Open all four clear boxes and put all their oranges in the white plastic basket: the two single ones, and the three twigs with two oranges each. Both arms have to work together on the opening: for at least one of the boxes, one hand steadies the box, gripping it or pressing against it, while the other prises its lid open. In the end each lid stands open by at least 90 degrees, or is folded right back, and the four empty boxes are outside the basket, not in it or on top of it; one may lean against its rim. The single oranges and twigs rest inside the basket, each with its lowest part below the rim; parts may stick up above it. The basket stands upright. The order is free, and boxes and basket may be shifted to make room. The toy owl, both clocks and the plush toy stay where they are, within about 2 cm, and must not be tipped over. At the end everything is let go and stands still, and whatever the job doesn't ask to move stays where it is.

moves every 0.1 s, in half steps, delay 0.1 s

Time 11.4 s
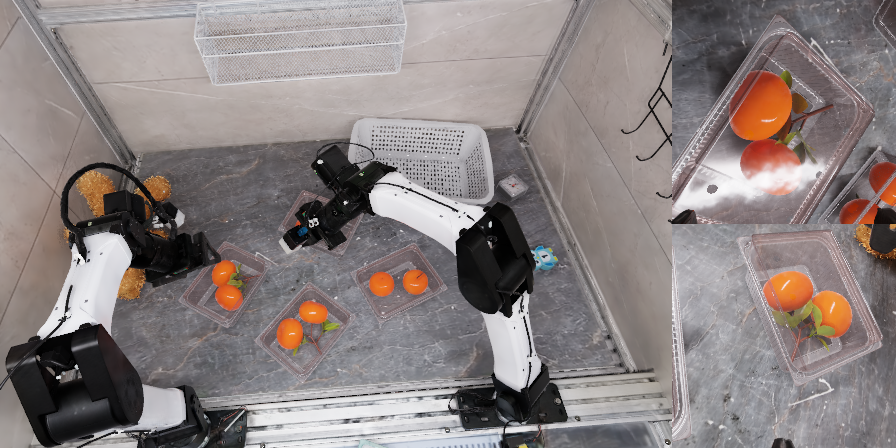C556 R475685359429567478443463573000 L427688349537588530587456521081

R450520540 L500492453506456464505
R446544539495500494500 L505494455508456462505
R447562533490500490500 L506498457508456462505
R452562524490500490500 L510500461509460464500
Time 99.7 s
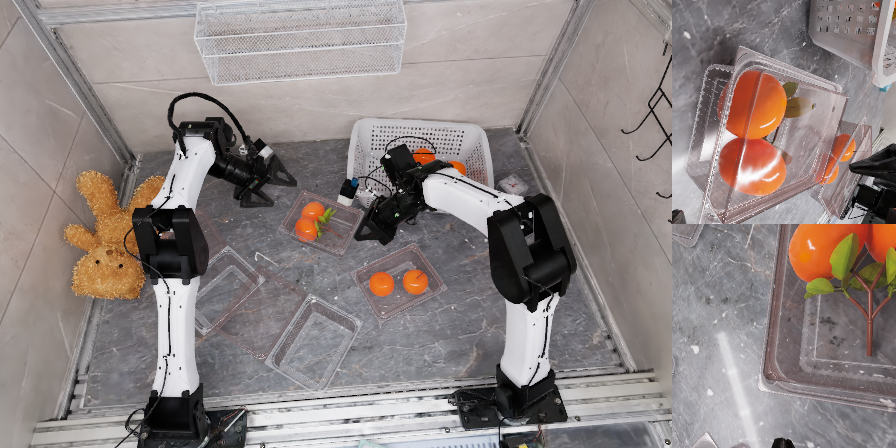C556 R508699373436577493530533590000 L466692400576565498565424500092

hold
R492518496502506499500 L502506496
R485534491500510500500 L504514492
R482550497502510499500 L506522485
R483552514506508501500 L507522486503502500500
R487546529508506501500 L508520491
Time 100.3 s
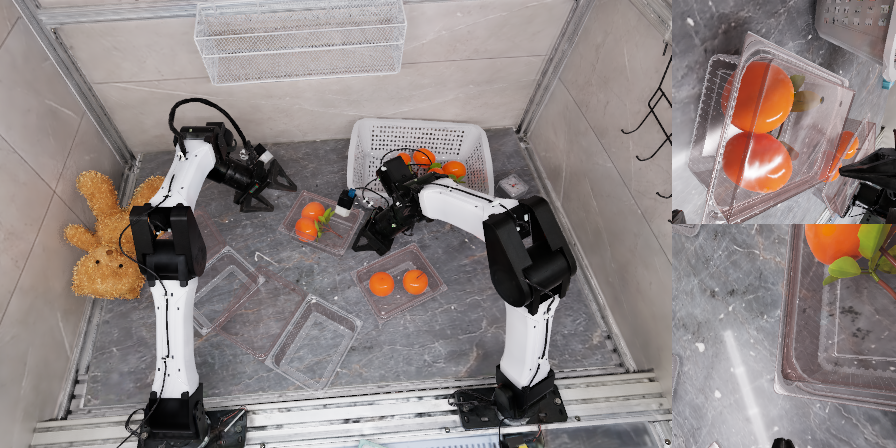C556 R506705368436577492531535588000 L466695397576565497565424501092

R493544529507506499500 L507514496506504501500
R498540523503504497500 L508514494
R500538516502504496500 L508516491
R503534513501504494500 L507518486500504500500
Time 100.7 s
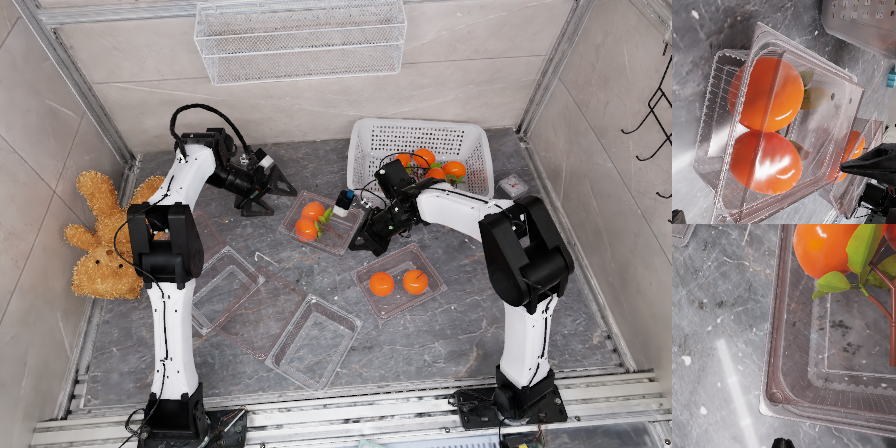C556 R505706370434575495532533589000 L466697395576565497565424500092

R502534512501504494500 L508516488
R503532510499504493500 L512512490
R503532510499504493500 L517510486
R504528507498502494500 L521506488
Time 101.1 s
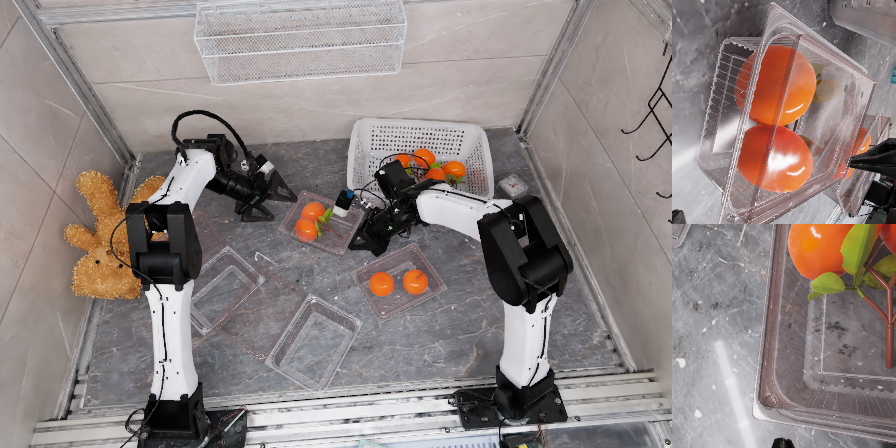C556 R505708371435576496533533589000 L466700393576565497565424500092

R502518506 L521502494
R501506504 L517502496
R499498506 L513502497
R498494504 L510504497
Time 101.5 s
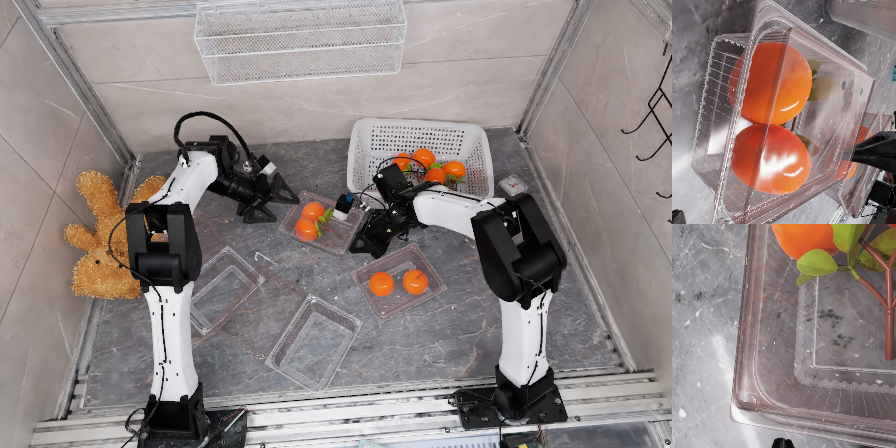C556 R505711371437577495534533588000 L467699393576565497565424497092

R498494504 L511504494
R498496504 L511504494
R498496504 L509502495
R498494504 L507500496
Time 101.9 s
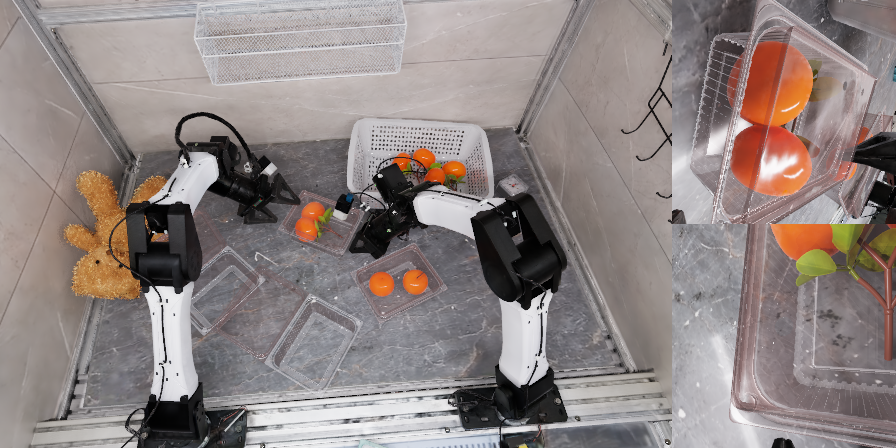C556 R505711371437577496534533588000 L468700393576565497565424498092

R500496503
hold
hold
hold
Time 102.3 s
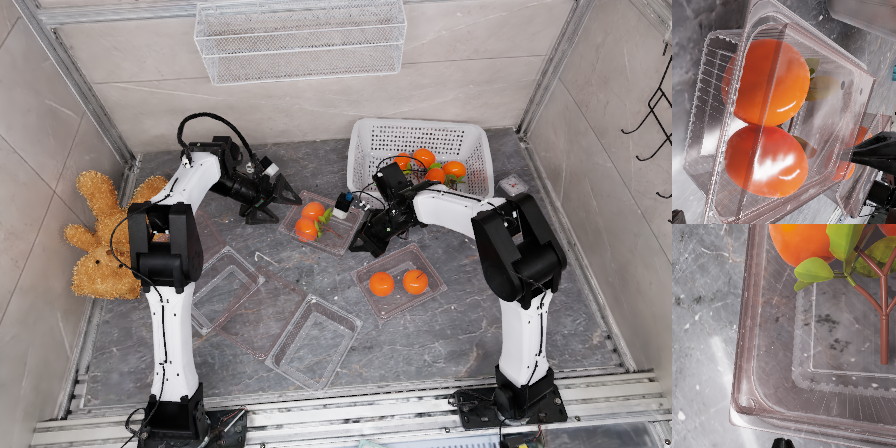C556 R505710372437577496534532588000 L468700392576565496565424499092

hold
R500478500 L498478501
R500454500 L498454501
R502434499 L498432501
R503422495 L500422500
R507438489 L498446494
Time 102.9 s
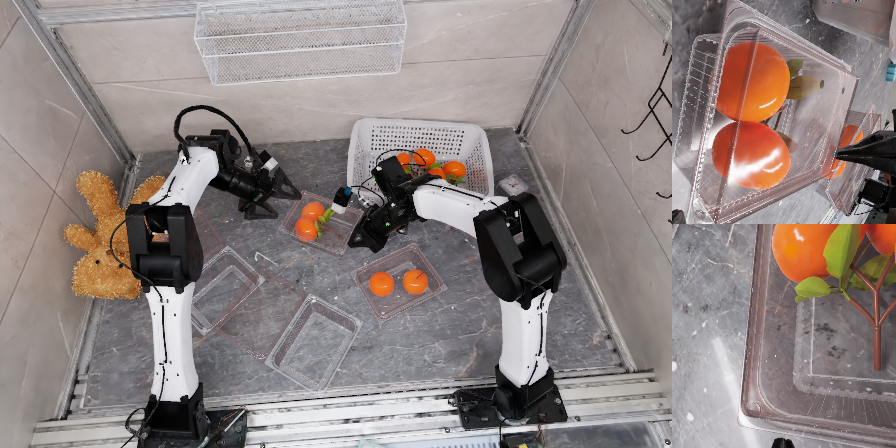C556 R504706373437577496534533588000 L468694393576565497565424497092

R507452489 L500470490
R507468489 L500490490
R505476493 L499498496
R503474495
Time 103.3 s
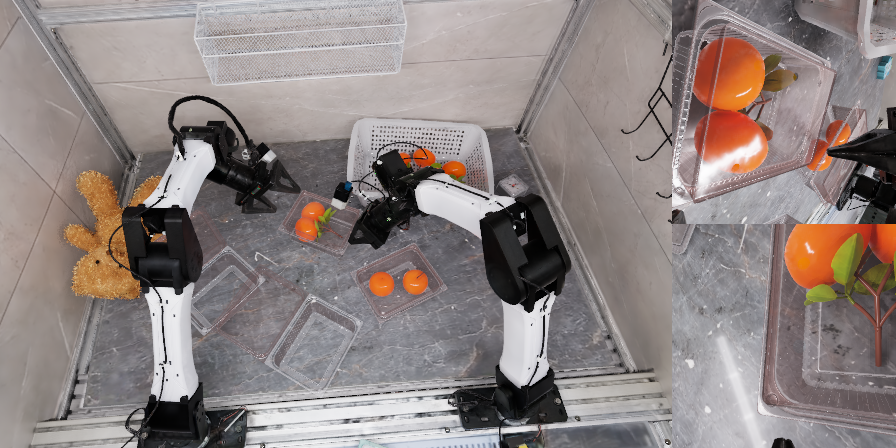C556 R505702372437578495534534588000 L468689393576565497565424498092

R503474497
R502476499505500503500
R500482500
R500492500
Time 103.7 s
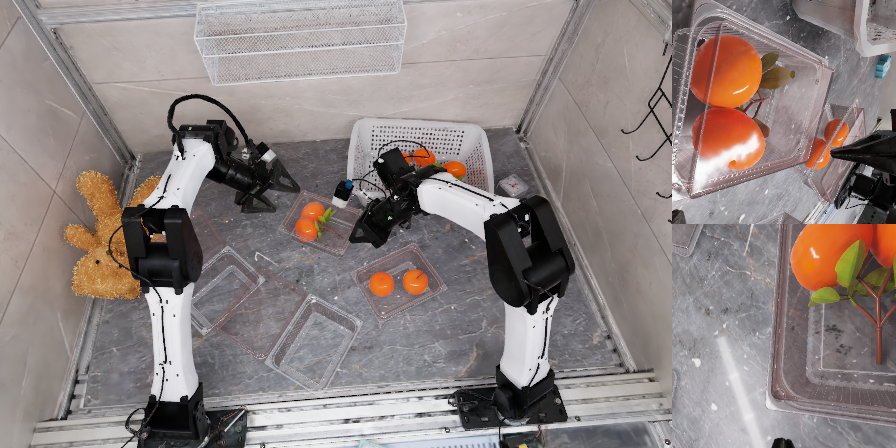C556 R505699372436577496534532588000 L468688393576565497565424498092

L500506500
R500506497 L500506500
R500506497 L498506501
R500506497 L500506500
R502506499 L498506501
R502506499 L498506501
R500504500 L500506500
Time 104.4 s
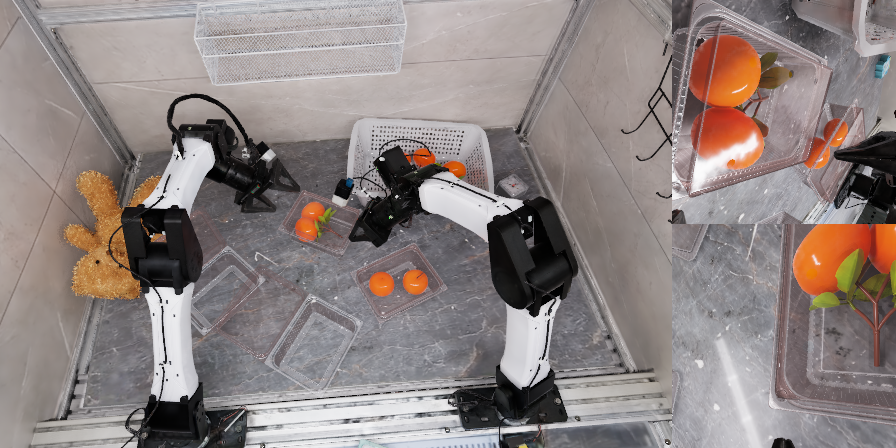C556 R505699372436577496534532588000 L468688392576565497565424498092

L500506500
L498504501
L498504501
R499526506 L498524504
R500546510500496500500 L498538507
R500554510 L498544507500498500500
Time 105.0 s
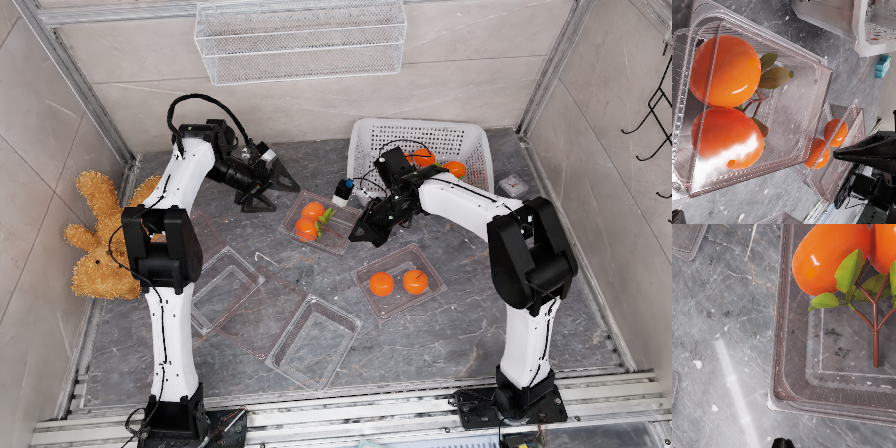C556 R505699372436577497534532589000 L468688393576565497565424498092

R500560510497494500500 L498552504
R504558507 L498550504
R505552509 L497540505500496500500
R504546507 L498534507
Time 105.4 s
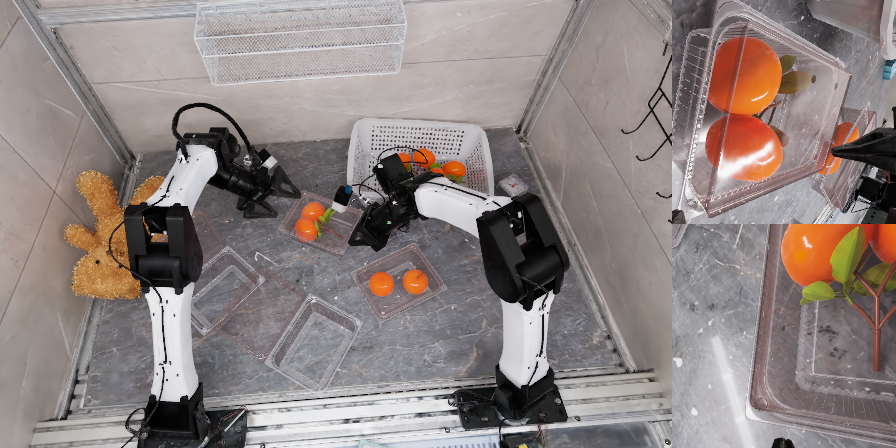C556 R505706373436577495531531590000 L468695393576565497565424498092

R502540506497498500500 L498530504
R501538504 L498524504
R503532503 L501522502500496500500
R504526502 L506522498
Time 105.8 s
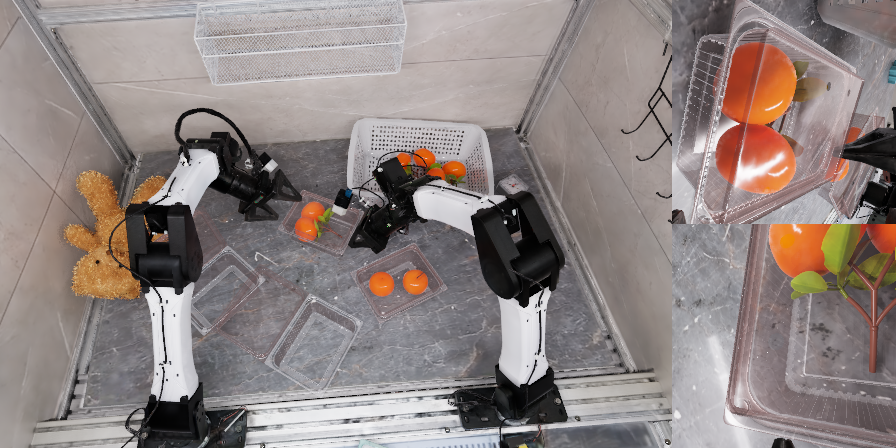C556 R505709374436577496530531590000 L468697393576565498565424498092

R504524499 L509520495
R504522499493498498500 L509508498
R503522497493498498500 L507498499
R504522499493500498500 L507492499
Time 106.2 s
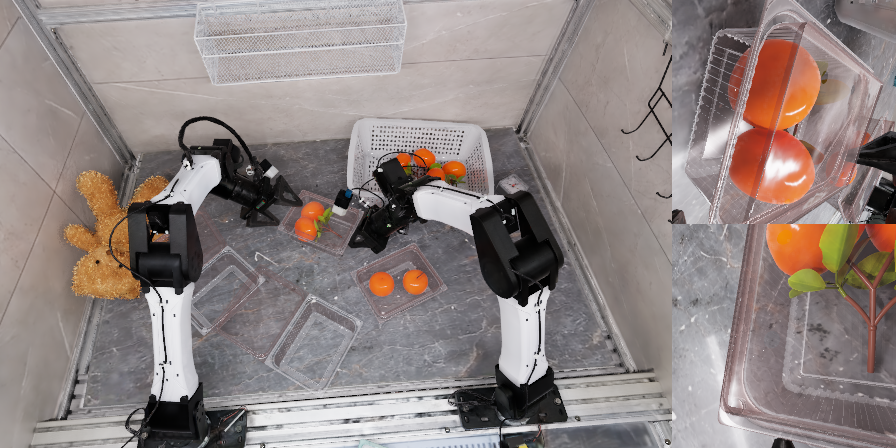C556 R505710374436577495530530590000 L469702393576565497565424501092

R504516499 L504490499
R503504500 L505490496
L505490496
L505488496
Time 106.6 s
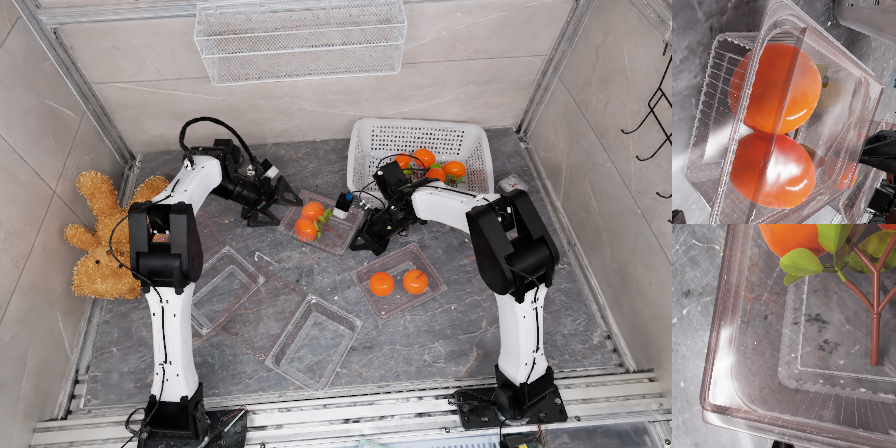C556 R505712374437577494530532590000 L469703392576565498565424501092

L504484499
L501484502
R497498503 L498488501
L498496501
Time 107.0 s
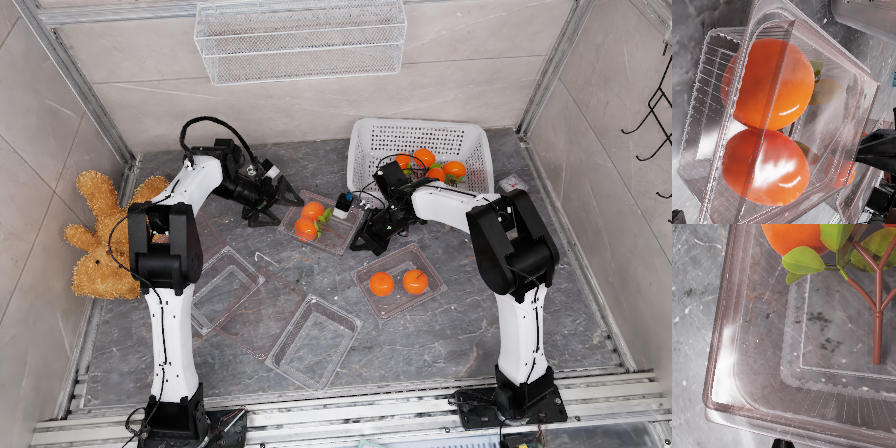C556 R505712374437577493530533590000 L470701392576565498565424501092

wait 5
L506502498
L512504496
L515502493
R498500501 L518498490
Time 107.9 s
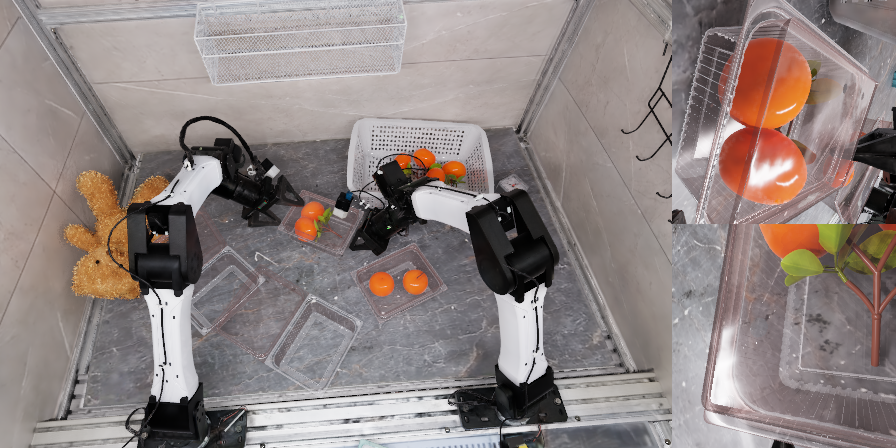C556 R505712374437577493530533590000 L470701392576565498565424501092

R495500504 L518488493
R491498505 L518482493
R489498506 L518478493502500493500
R491496508 L518476490500500484500
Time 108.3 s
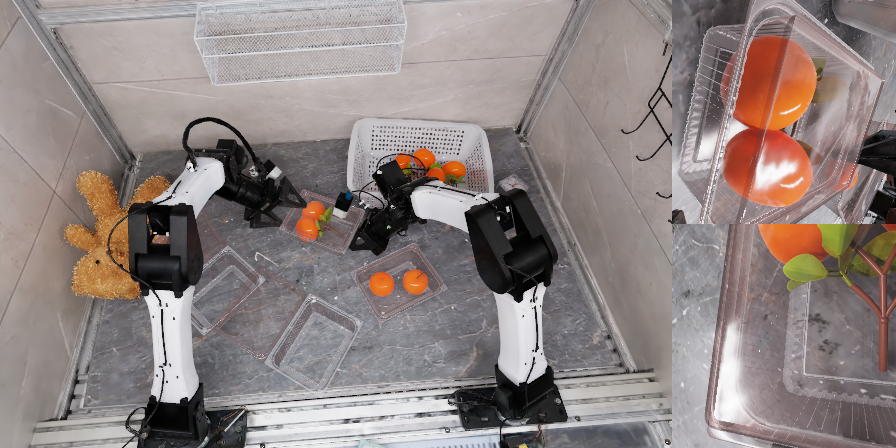C556 R505713374437577493531533589000 L471701392575566499566425500092

R489496509 L517476489499502477500
R488494510 L518472490500502469500
R488494510 L519468485508510465500
R486494509507498502500 L520468481519518466500
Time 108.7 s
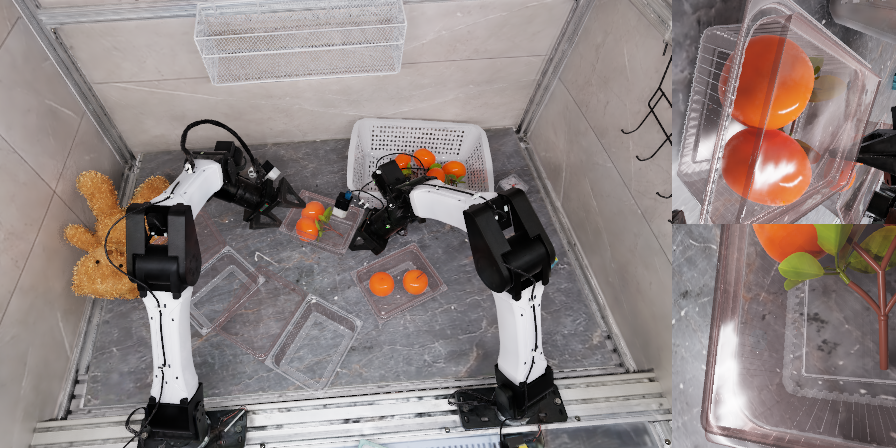C556 R505713374437577492531534588000 L470702391577563500563423501092

R488492507507498502500 L521468475531526475500
R488492507507498502500 L523468474540530480500
R488492507507498502500 L521468475548534489500
R488494507507498502500 L519470479550534495500
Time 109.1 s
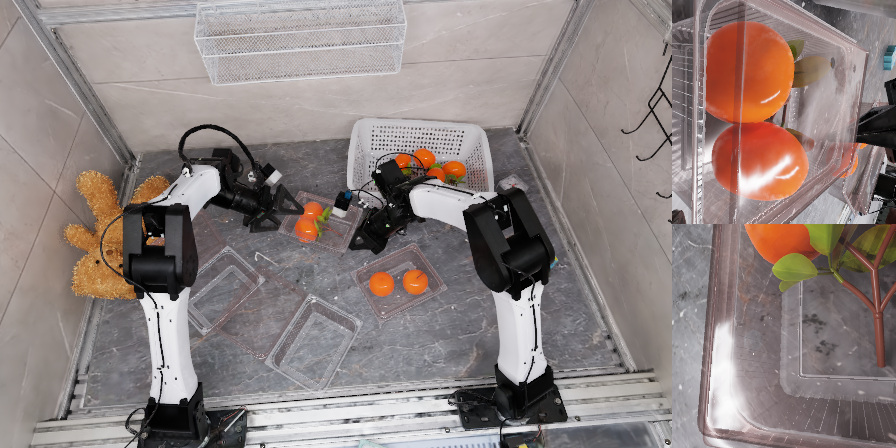C556 R505713375437577492531534589000 L471701388581559499558420483092

R489496506 L519474485539528494500
R493496504 L517482483538530500500
R493498504 L519492479539532504500
R495498504 L517494473543536506500
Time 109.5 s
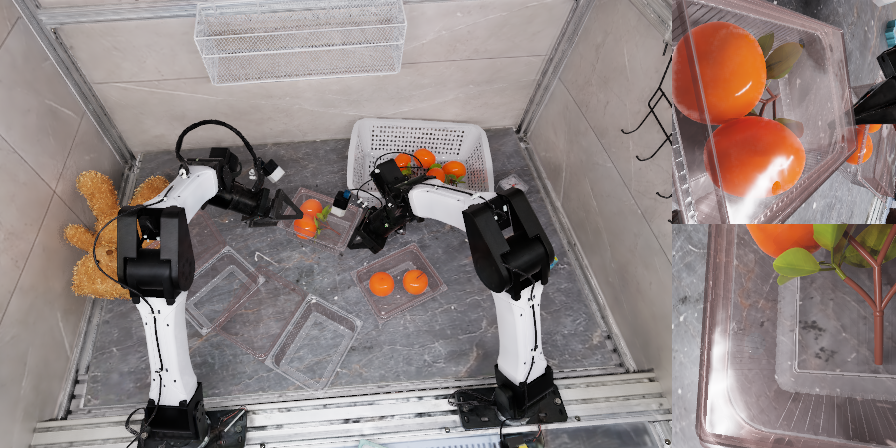C556 R504713375437577493531533589000 L470700387580560500556427461092

R497496503 L517492473546538506500
R497496503 L518488480535532502500
L519490485523522499500
L518490488513514497500
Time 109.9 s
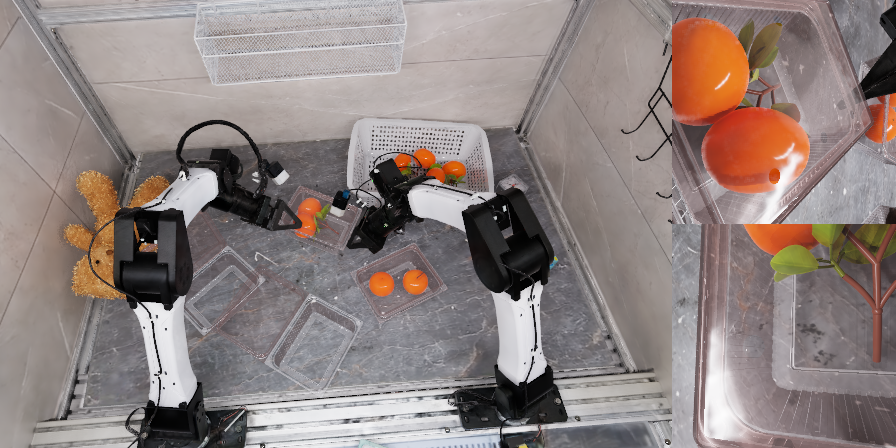C556 R504713375437577494531532590000 L470700385577564501553438443092

L520490486506510495500
L521488488503510495500
L521488488503508495500
L520488489501508494500
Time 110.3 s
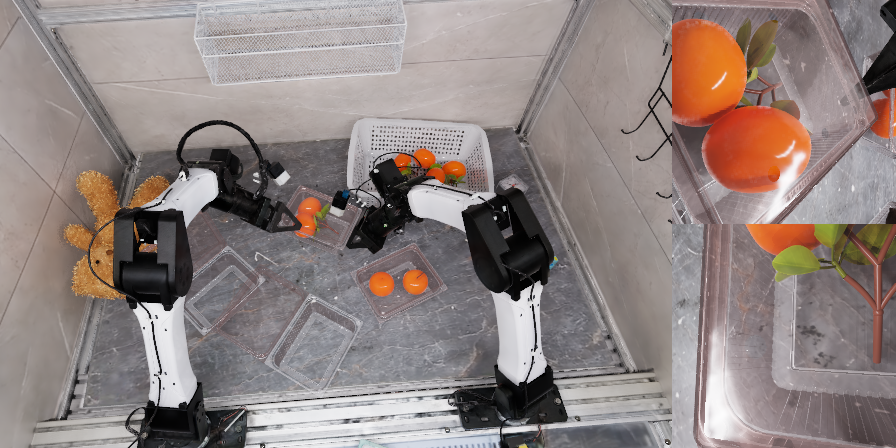C556 R504713375437577494531532590000 L470700385576565501553439440092

L520488489501506494500
L517492489498504494500
R497496503 L515492490498504494500
R497496503 L514494491496502495500
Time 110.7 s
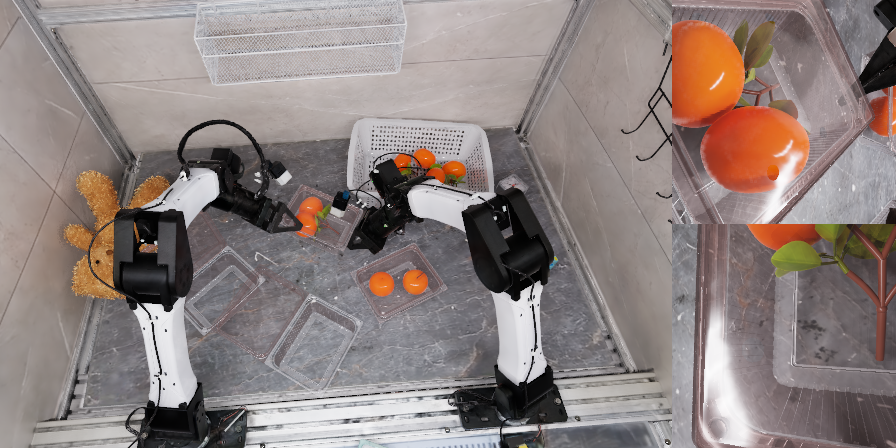C556 R504713375438578493531533589000 L471700384576565501551441438092

R495496504 L511496491496502495500
R495494504 L511496491496502495500
R495494504 L509496492496502495500
R495494504 L509496492496502495500
R495496504 L509496492496502495500
R497496505 L509496492496502495500
R495496504 L509496492496502495500
R495494504 L509496492496502495500
R495494504 L509496492496502495500
R495494504 L509496492496502495500
R495496504 L509496492496502495500
R500496503 L507498499489494496500
R506496501 L507500505479488496500
R510496500 L504504512467478498500
R514494499 L504508520460472499500
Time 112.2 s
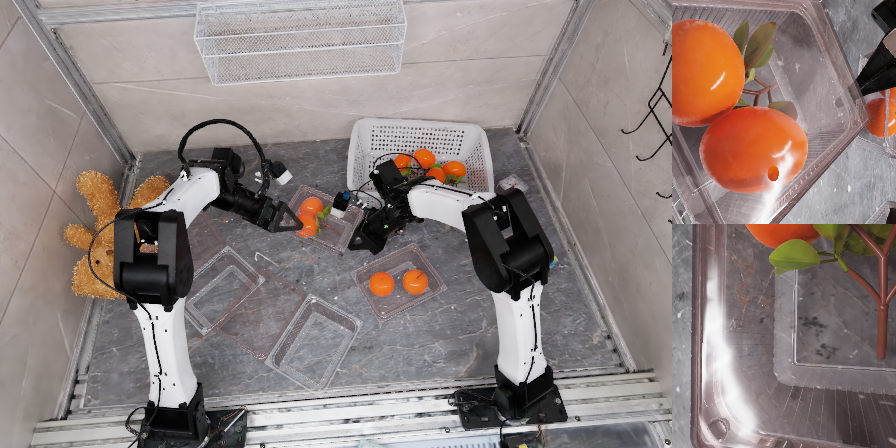C556 R505714374438578493532533589000 L472698384576565500553438442092

R513490500 L497520525456466500500
R509488498 L490534529452462501500
R505486496 L484544531449460501500
R505484496 L482546535447458502500
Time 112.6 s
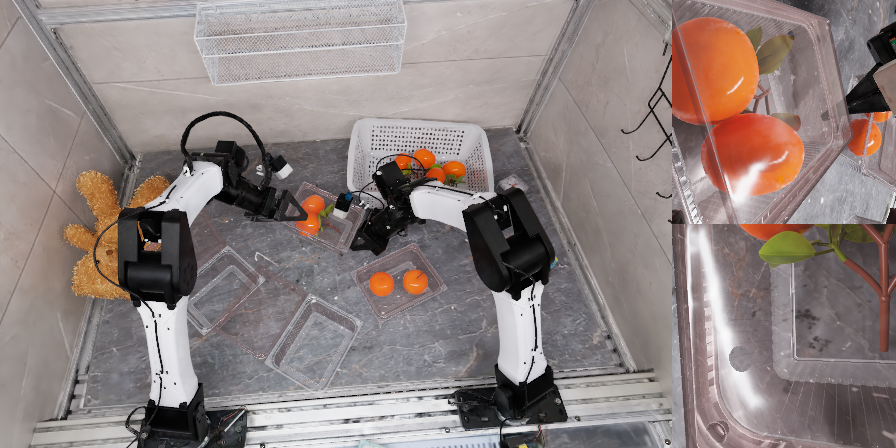C556 R506714375438578494532532589000 L473697387576565499559430461092

R505484496 L481546536450458502500
R503484495 L479544535452458501500
R503486495 L473540533460464502500
R502494496 L468536534466468502500
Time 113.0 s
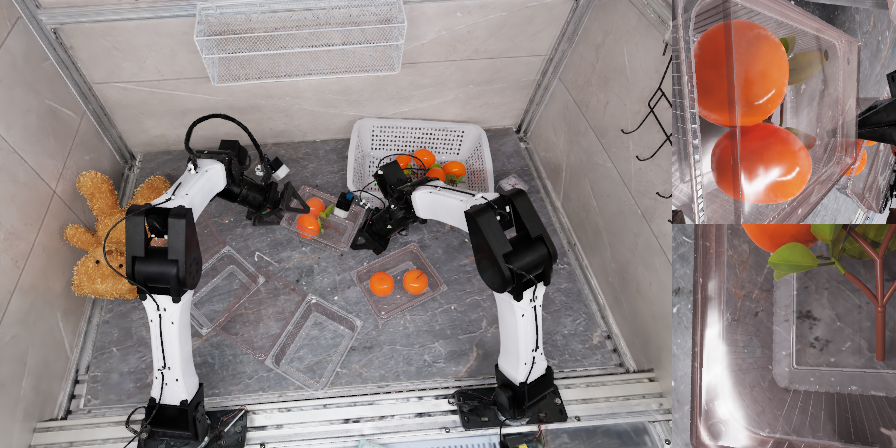C556 R506713375437578494531532590000 L473699389576565498564425482092

R502500496 L459530536476476502500
R502506496 L453526534483482501500
R503506495 L448524532488486502500
R505508496 L450528528493486504500
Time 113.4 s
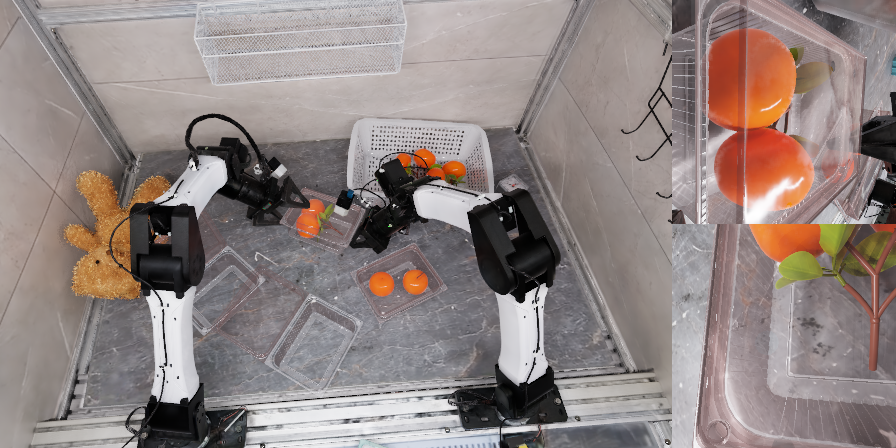C556 R505711375435576495530531590000 L473699391577564497564423494092

R506510495496502495500 L449526526494488505500
R506510495496502495500 L447526527495488507500
R506510495496502495500 L446520531498488507500
R506510495496502495500 L444522533499488508500
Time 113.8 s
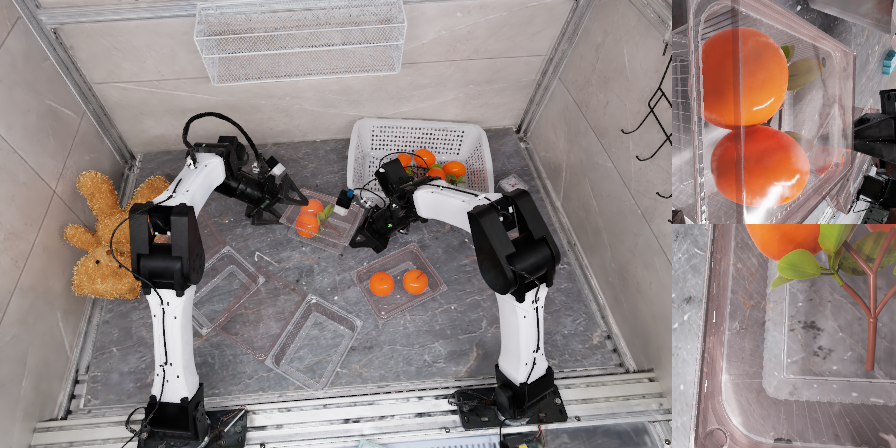C556 R505711375435576495529531590000 L473697390578562495562422497092

R506510495496502495500 L444528533499488508500
R506510495496502495500 L446534531500488510500
R506508495496502495500 L446540531500490510500
R506508498 L444542533500488510500
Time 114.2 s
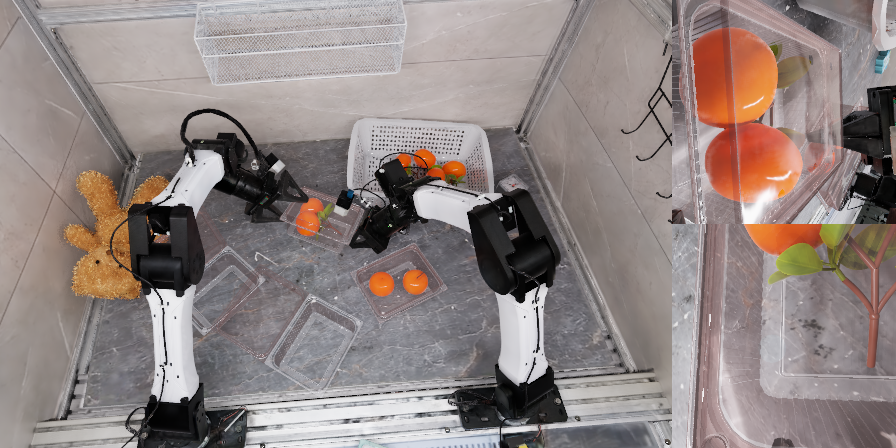C556 R505711375435576494529532590000 L473695390579561495561421497092

R506508498 L444542533502488512500
R504506499 L444544533502488512500
R504506499 L448540532502490512500
R504506499 L463530525502494512500
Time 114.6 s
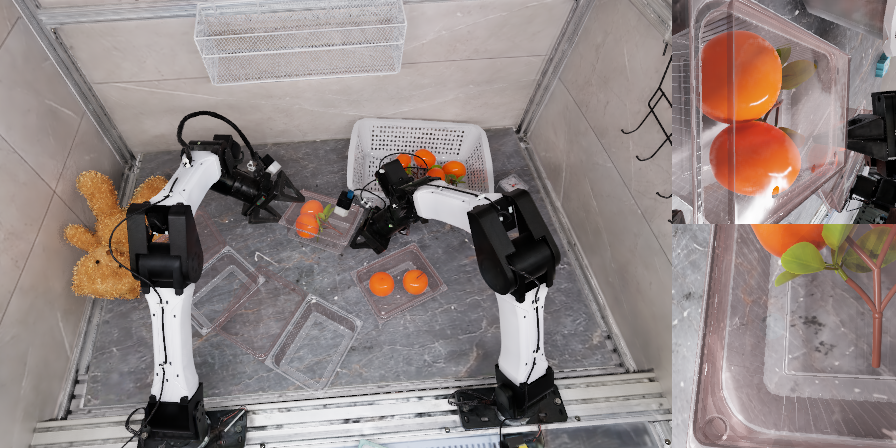C556 R506712375436576494530532590000 L470697392579561496561421500092

R502504499 L480516514503498510500
L495506504504500507500
hold
hold
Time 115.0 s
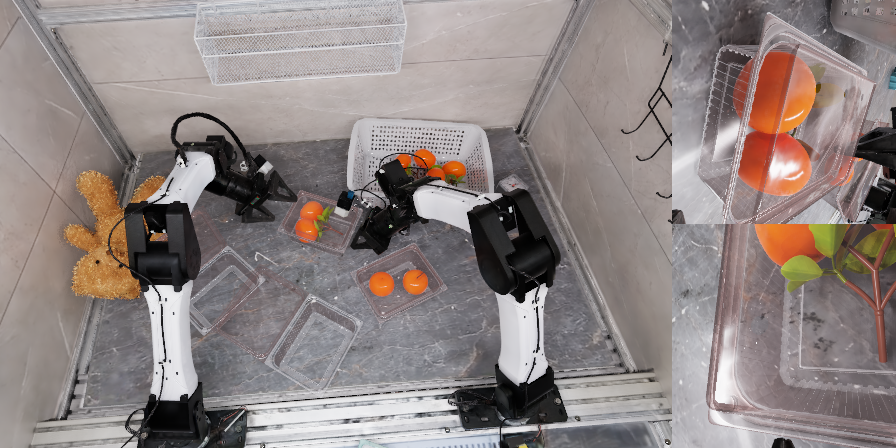C556 R506712375436577494531532590000 L466700395577564499564423500092

L502498496
L503496495
L503496495
L503496495
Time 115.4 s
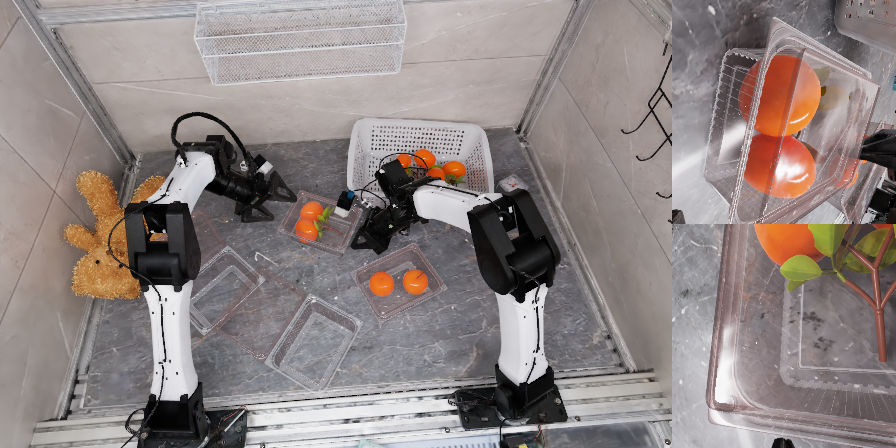C556 R506712375436577494531532590000 L465701395576565499565424500092

L502496496
L503494497
L503492500
L503490500
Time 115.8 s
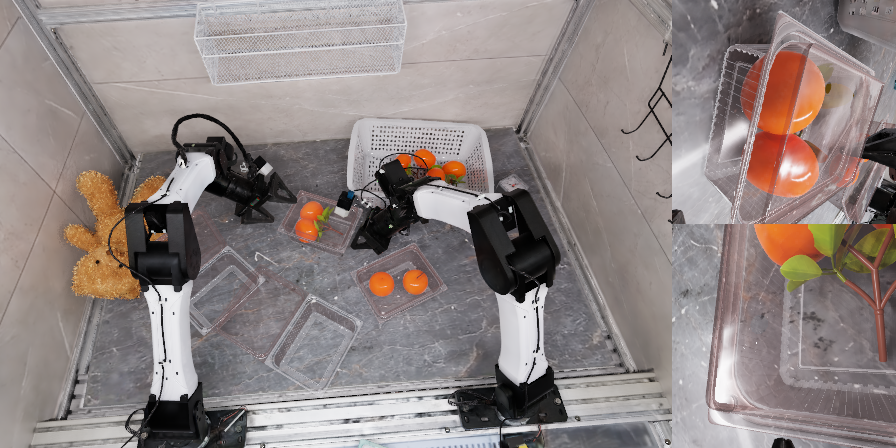C556 R506712374437577494531532589000 L465701394576565498565424501092

R500502503500496500500 L507490496
R498502507500492500500 L512490493500496500500
R498502510500490500500 L514488491
R498498510501490502500 L513486494503494500500
R499496506501494502500 L513484500506494501500
R501494504 L510488500504492499500
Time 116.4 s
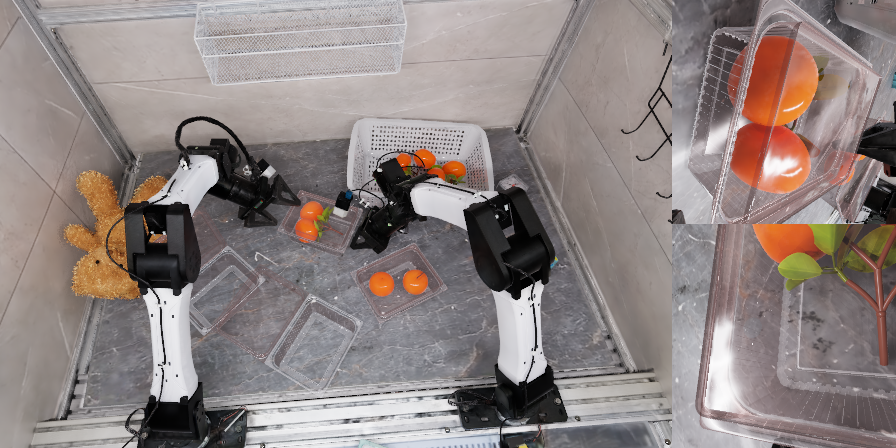C556 R506713375438578491529533590000 L468700392576565499565424503092

R499494506 L505490503504494499500
R499494508 L502494506
R499494508 L500494510
R498496504 L499494506
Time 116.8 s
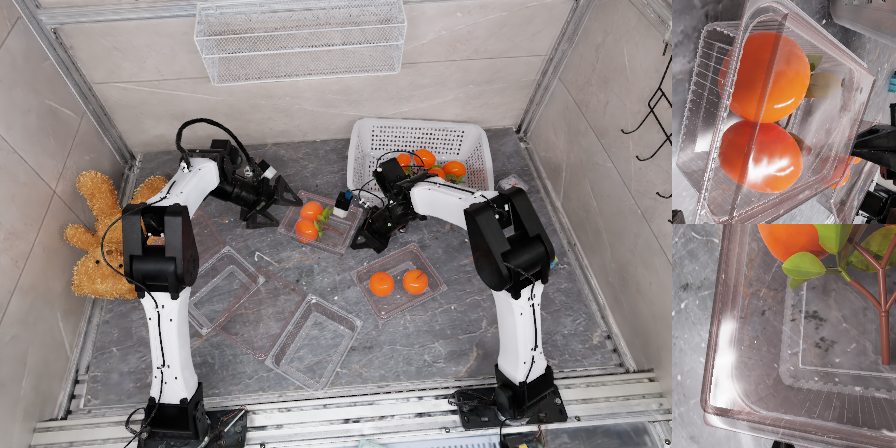C556 R506712375438578491527532591000 L469700391576565501564424504092

L498494504
L500494503
L500494503
L500496503
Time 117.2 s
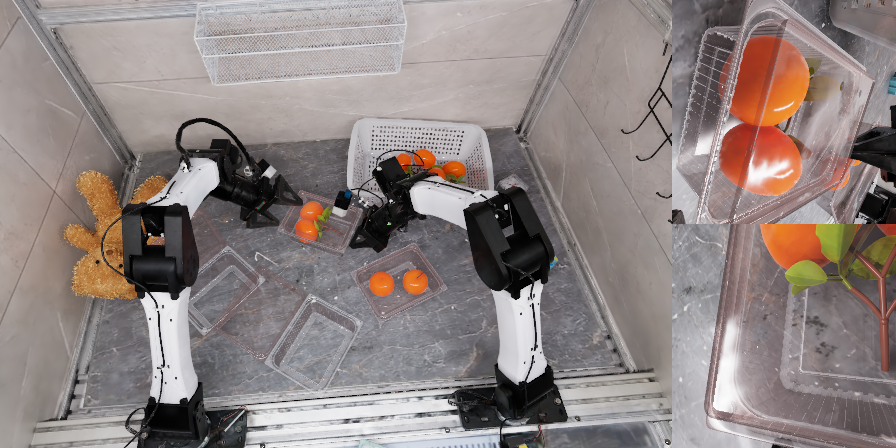C556 R505712375437577491526532591000 L469700392576565501564424504092

hold
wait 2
L501504502
L505506503
L505506503
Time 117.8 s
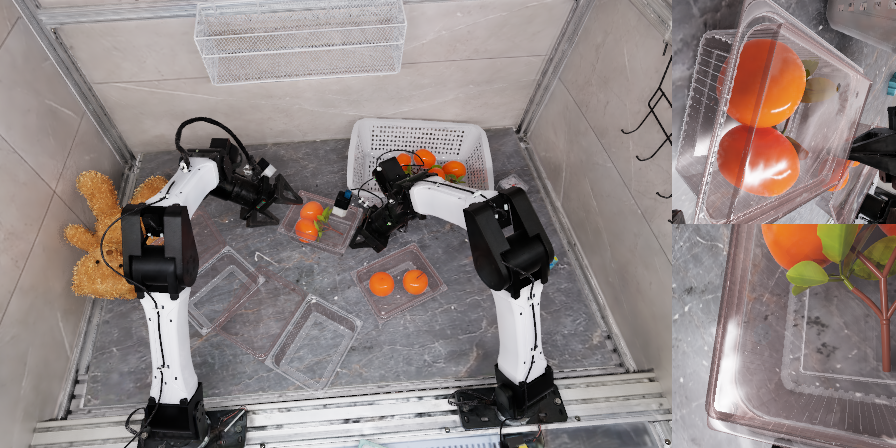C556 R505712375437577491526532591000 L469699392576564502564424503092

L504506502
L503506500
L501506502
L500506500
L500506500
L500506500
L500506500
L500506500
L500506500
L500506500
L500504500
L500504500
L500508500
L500510500
L502510499
L503510500
L506510498
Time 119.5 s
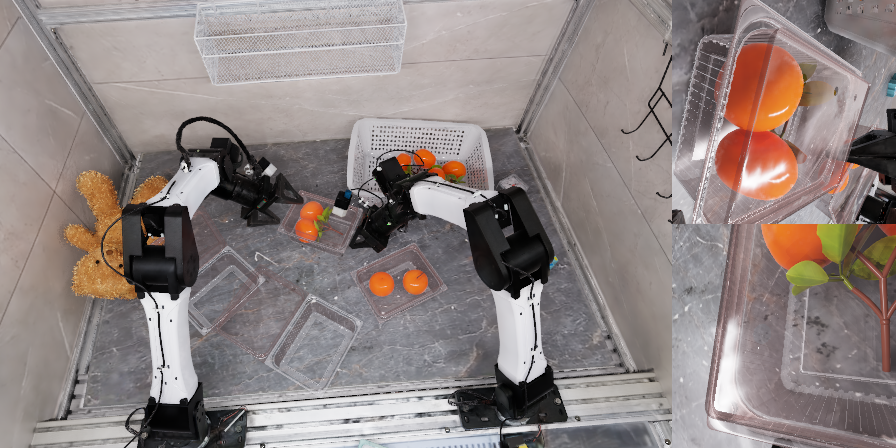C556 R505712375437577491526532591000 L469699392576564502564423503092

L509508495
L508508494
L508504494
R498500501 L508498494
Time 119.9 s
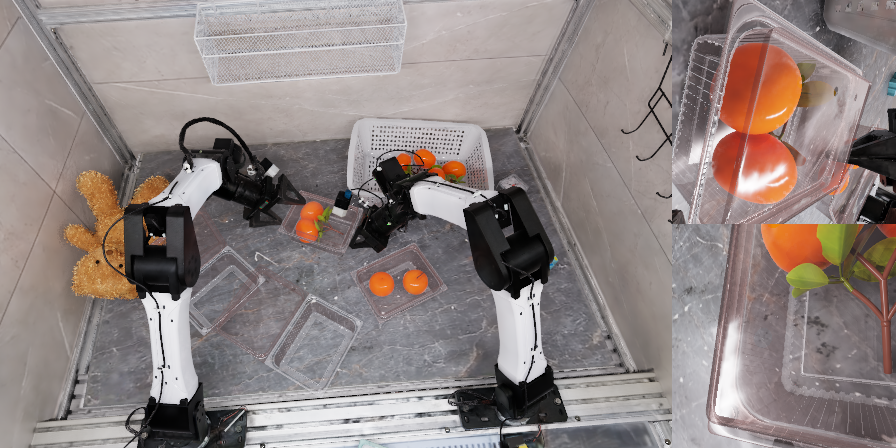C556 R505712375437577491526532591000 L471700392576564502564424503092

L508492494
R494502502 L509490492
R493500504 L512486493
R493500504 L509486492
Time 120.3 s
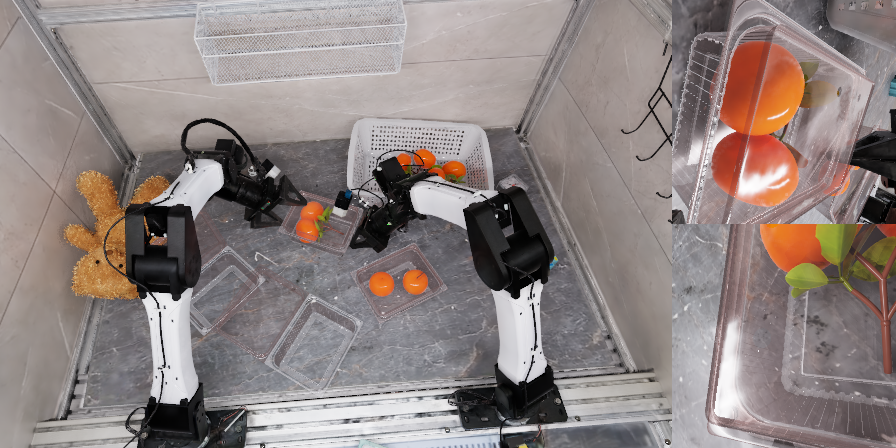C556 R506713375437577490527533591000 L471701392576565501565424503092

R493496504 L508486494
R492494506 L506484492
R492494506 L506484492
R494494505 L506484492
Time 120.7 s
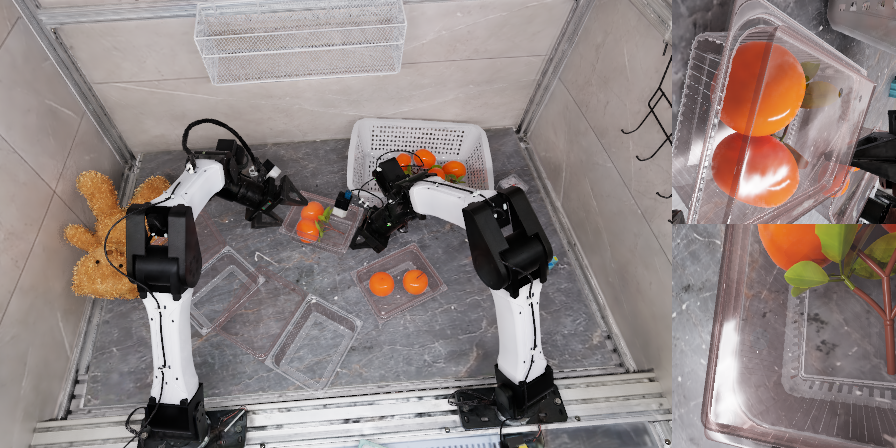C556 R506713375438577490527534590000 L472701392576565502565424504092

R495496507 L506484492
R497496505 L506484492
R497496505 L506484495
R497496505 L507486496
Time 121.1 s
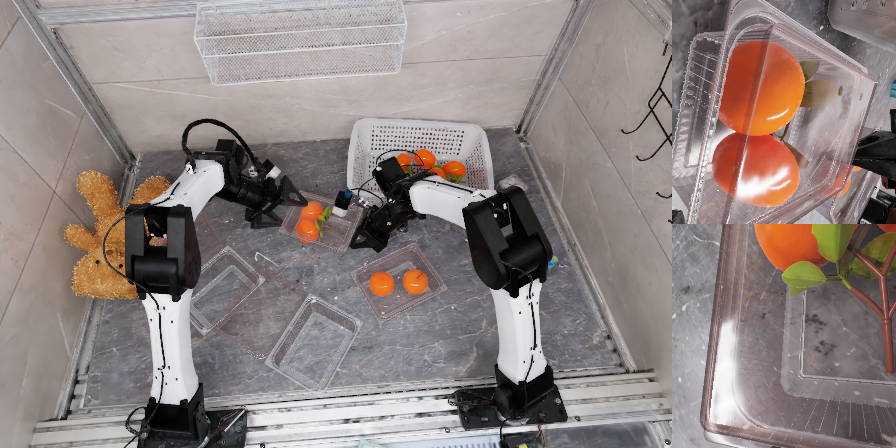C556 R506713375438578490527534590000 L471700392576565502565424503092

R497498505 L506490498
R495498504 L506494498
R495498504 L504498499
R495498504 L504498499
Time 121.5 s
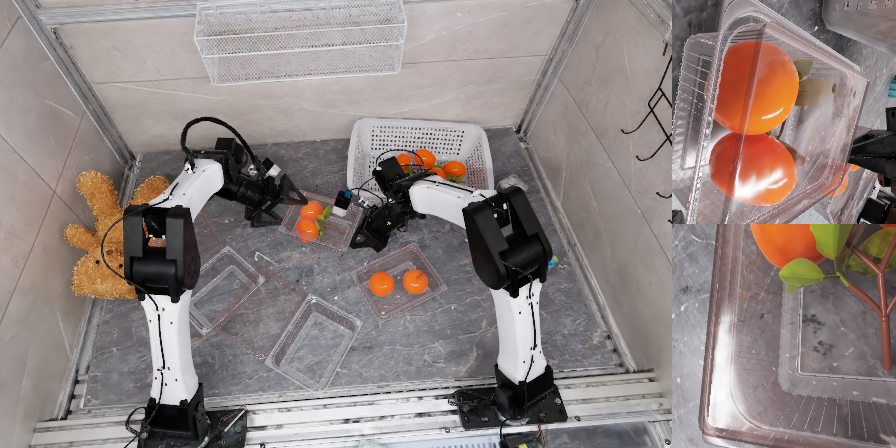C556 R506713376438578491528533590000 L472699392576565503565424503092

R497498503 L504498499
R497498503 L504498499
R497498503 L504498499
R497498503 L504498499
R497496503 L504498499
R497498503 L504498499
R497498503 L504498499
R497498503 L504498499
R494498502 L504494502494496492500
R491498502 L505490503489492486500
R490498503 L505486506479486478500
R488496504 L505484509472480469500
R487494503 L505484506479486468500
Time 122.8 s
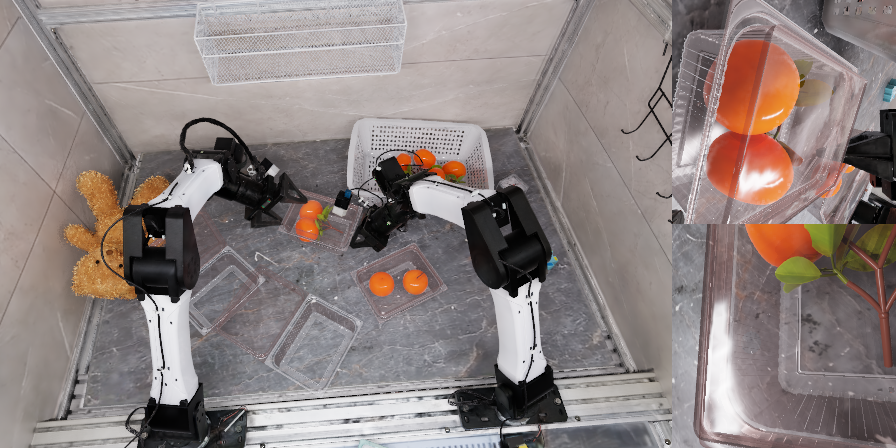C556 R505713377437578492528532591000 L472697392579561503560421511092

R490494498 L499494506490494475500
R505508481492498496500 L484514503508504491500
R513516474486500493500 L477524498523510499500
R516518472485500491500 L472532494532516505500
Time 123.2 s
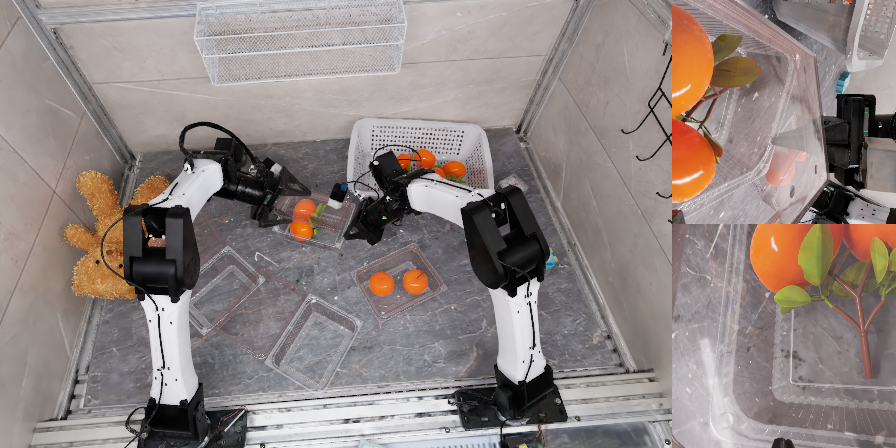C556 R502710380434575496525528593000 L476693390587550500549414512092

R516520472485500491500 L471526496542518507500
R516520472485500491500 L472514500552522509500
R515518475488500492500 L472510497557524513500
R514516479489500493500 L472508497561526517500
